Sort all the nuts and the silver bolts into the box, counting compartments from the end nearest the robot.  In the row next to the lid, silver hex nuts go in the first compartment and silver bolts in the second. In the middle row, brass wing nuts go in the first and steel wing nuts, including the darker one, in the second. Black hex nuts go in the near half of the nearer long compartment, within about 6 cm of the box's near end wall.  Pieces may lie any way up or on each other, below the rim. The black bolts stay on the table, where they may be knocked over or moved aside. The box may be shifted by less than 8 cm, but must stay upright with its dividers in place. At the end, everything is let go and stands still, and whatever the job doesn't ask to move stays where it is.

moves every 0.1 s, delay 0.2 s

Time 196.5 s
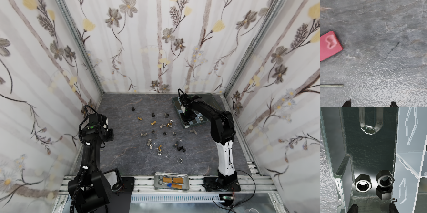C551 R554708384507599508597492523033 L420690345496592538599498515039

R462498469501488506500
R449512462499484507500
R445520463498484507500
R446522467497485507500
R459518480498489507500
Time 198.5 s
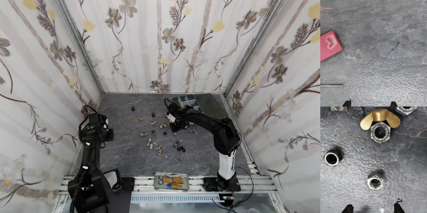C551 R529708364492599510588502547038 L420690345496592538599498515039

R500498501
R500498501
R500498501
R500498501
R500498501
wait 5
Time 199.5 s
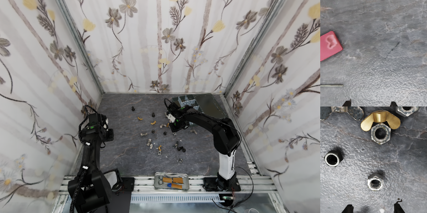C551 R529708365492599510588502547038 L420690345496592538599498515039

R501512500498497497500
R502525500495494495500
R503535500493494494500
R504540498492495493500
R503532498493497495500
R501524501495498497500
R500513502
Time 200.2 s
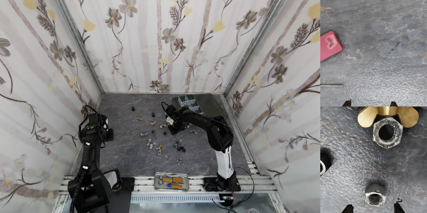C551 R530719364499600501585500552038 L420690345496592538599498515039

R501506501
R502503500
R502502500
R502502500
R502502500
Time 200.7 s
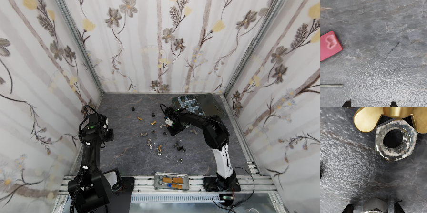C551 R529722364500600500584500554038 L420690345496592538599498515039

R502503499
R501502499
R501502499
R500502499
R501502499
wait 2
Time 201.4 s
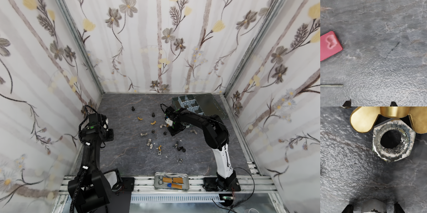C551 R530722365499600499585501553038 L420690345496592538599498515039

hold
R500500499500500499462
R500500499500500499462
R500500499500501499477
R500500500500500500477
R500500500500500500477
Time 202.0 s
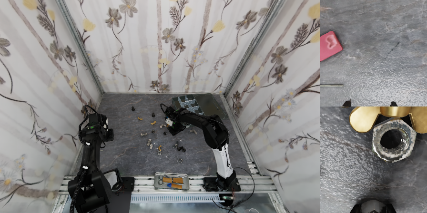C551 R530722364499600499585501553024 L420690345496592538599498515039

R499485500503500502490
R499470499506500504490
R507449503510501508490
R515429508514502511490
R533428518513506511490
R548439525510508509490
R565466529502510505490
R573485530497510503490
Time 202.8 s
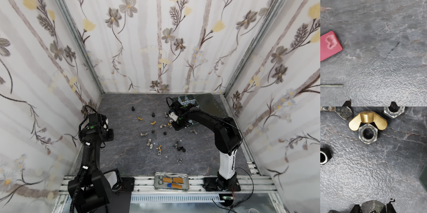C551 R535705369491599511587502549024 L420690345496592538599498515039

R574492533495510503490
R571497535495509504490
R565504532495507505490
R560506527495505505490
R544503519497502505490
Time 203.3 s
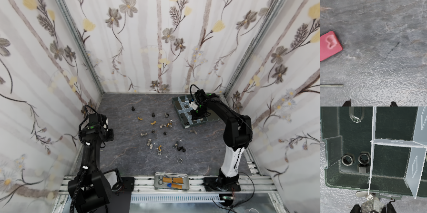C551 R568700383490599511595507529024 L420690345496592538599498515039

R529499515498500505490
R511497506499498504490
R499496501500496503490
R494497498500497503490
R495496498500497502490
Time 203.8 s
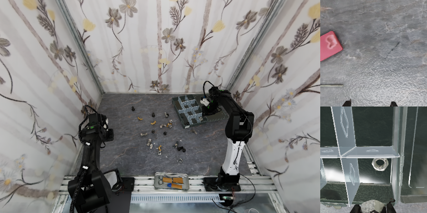C551 R586702391487599508597511522024 L420690345496592538599498515039

R495496499
R495496499
R496496500
R497497501
R497497501
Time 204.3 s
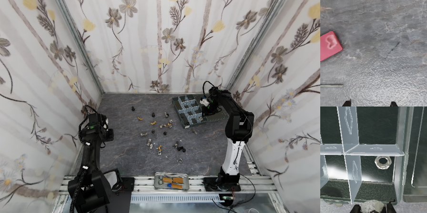C551 R586702390486599507596512524024 L420690345496592538599498515039

R498498501
R499498500
hold
hold
hold
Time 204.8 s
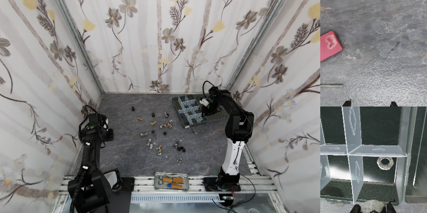C551 R585702390485599507596513524024 L420690345496592538599498515039

hold
R499509500498500500490
R498519500495500500490
R498529500493500500490
R499539499490500500490
R500538498491500500490
R500531499493500500490
R500518501496500500490
R500511501
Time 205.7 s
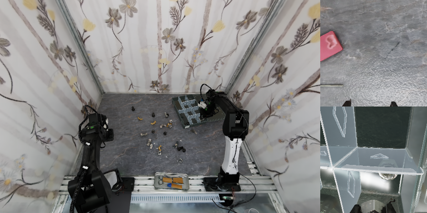C551 R585712389485599498596515524024 L420690345496592538599498515039

R500507501499500500514
R500507500498500500508
R500508500498500500506
R500508500
R500508498
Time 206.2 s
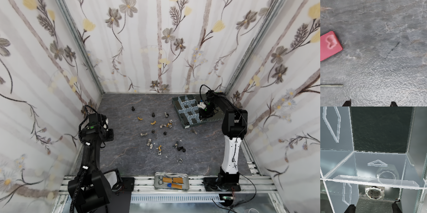C551 R585713391485599498596515524032 L420690345496592538599498515039

R500506498
R500503498
hold
hold
hold
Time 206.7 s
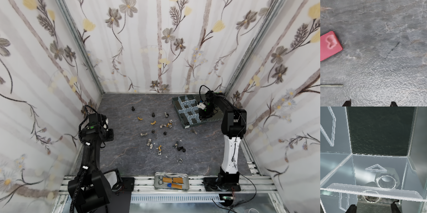C551 R585715391485599497596516523031 L420690345496592538599498515039

hold
R500486499503500500500
R500471499507500500500
R498455497511501500500
R496440496515502500500
R482445486515506498500
R470460474511511497500
R454482458508516495500
R447494453508520494500
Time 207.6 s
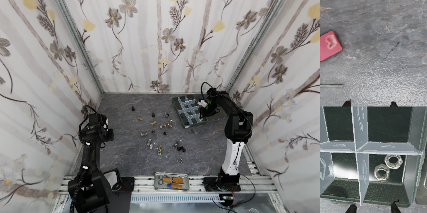C551 R581702387485599506596513524031 L420690345496592538599498515039

R446499452511523495500
R447496458515525497500
R448498462518526501500
R447501464519526504500
R449504467518524506500
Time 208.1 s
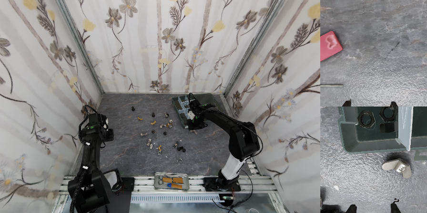C551 R555704361493599509599506513031 L420690345496592538599498515039

R451504472518523508500
R462501485516521509500
R473497495515518509500
R486491507512515508500
R495488513511512506500
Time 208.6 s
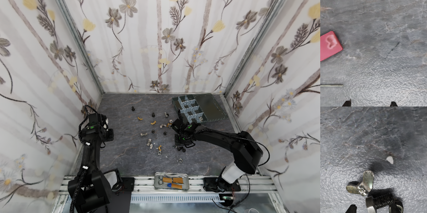C551 R533711341493597521600508499031 L420690345496592538599498515039

R499487514509509504500
R500487512509507503500
R501488511508505503500
R501488511508505503500
R501490509506503502500
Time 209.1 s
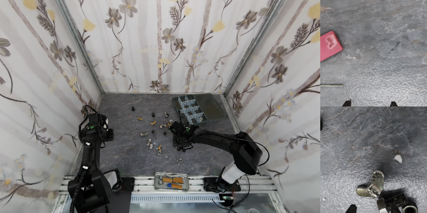C551 R532711342492596525599511491031 L420690345496592538599498515039

R501494506504502501500
R501499504
R501500502
hold
hold
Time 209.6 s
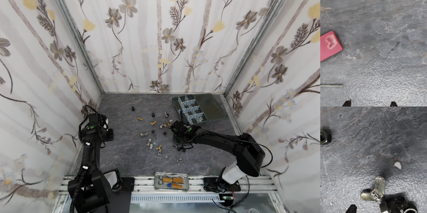C551 R532708344491594532599513489031 L420690345496592538599498515039

hold
R501514502497501497500
R501526505494502493500
R501536506492502491500
R501539509491502490500
R500529510493502493500
R498520511495502495500
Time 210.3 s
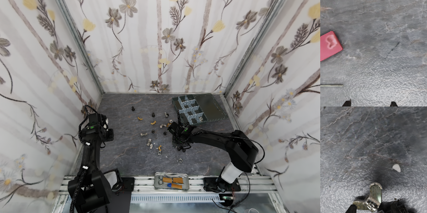C551 R533717344499597525599504487031 L420690345496592538599498515039

R498512507497501497500
R498507504
R500504502
R500504503
R499504502
